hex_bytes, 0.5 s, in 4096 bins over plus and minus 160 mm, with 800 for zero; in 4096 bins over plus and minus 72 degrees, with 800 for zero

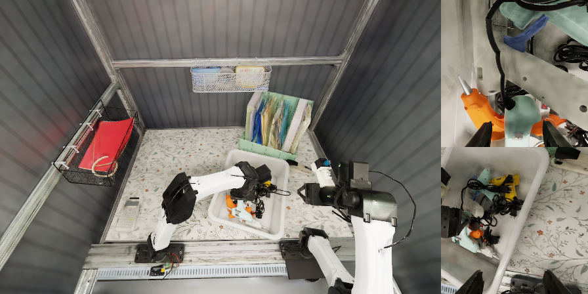R 300 607 292, -25 82 51, 97 24 8, 53. L 76 780 358, -4 99 16, 99 6 -9, 51. Camera 875, -2 77 64, 100 2 0

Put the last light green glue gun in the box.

8008008008008008006D27D177959B8197FA810712
